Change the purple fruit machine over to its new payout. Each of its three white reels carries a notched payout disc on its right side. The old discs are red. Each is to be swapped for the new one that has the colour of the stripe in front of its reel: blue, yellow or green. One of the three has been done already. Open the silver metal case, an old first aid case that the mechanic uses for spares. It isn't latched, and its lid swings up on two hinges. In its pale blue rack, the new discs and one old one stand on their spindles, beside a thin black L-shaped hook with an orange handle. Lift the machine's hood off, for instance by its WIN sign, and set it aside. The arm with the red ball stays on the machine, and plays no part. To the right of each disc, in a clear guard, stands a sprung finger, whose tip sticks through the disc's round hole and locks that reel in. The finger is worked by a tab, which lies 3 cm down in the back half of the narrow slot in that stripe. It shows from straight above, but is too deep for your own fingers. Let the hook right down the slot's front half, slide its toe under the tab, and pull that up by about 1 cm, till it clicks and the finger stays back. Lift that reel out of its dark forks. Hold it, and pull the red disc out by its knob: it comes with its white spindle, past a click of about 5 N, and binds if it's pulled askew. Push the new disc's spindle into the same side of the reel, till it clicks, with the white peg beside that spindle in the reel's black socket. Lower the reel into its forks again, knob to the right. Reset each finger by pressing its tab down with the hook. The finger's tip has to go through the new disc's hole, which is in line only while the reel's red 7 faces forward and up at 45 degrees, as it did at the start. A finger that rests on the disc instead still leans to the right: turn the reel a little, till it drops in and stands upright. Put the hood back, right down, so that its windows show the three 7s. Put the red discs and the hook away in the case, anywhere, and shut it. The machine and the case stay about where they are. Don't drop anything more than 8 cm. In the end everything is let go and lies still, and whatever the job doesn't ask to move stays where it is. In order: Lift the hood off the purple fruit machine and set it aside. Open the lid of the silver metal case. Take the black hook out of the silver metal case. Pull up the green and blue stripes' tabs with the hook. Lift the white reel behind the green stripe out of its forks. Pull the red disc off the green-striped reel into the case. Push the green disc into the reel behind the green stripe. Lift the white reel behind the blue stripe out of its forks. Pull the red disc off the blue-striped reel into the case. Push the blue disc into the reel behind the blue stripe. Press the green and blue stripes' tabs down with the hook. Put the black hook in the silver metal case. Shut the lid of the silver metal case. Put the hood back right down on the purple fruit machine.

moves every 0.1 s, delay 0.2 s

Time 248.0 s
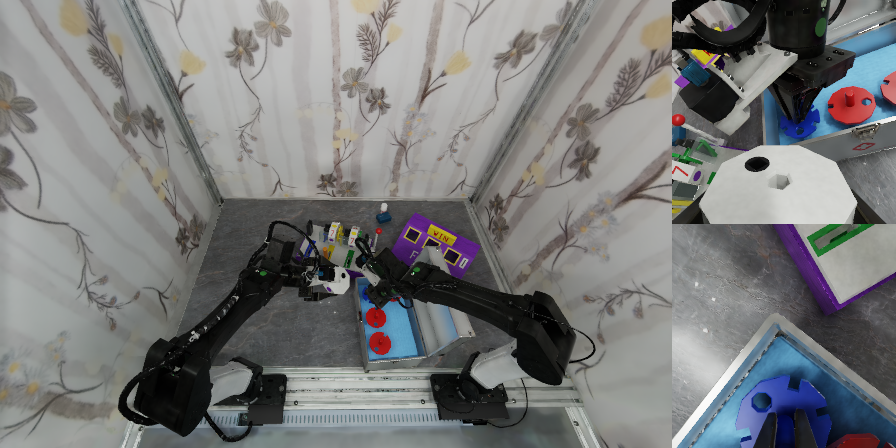C551 R534702341471590532574499567012 L504680338587548513495535406075

R499466500
R499458500
R497447498503497503490
R496439496506494504490
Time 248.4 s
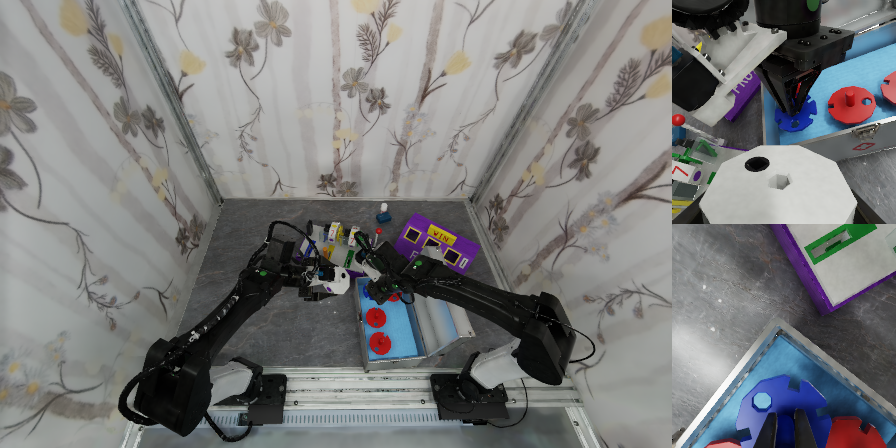C551 R533694341473591531574499567012 L504680338587548513495535406075

R494447492510489506490
R492457489513484508490
R489469487514481509490
R487475488515479509490
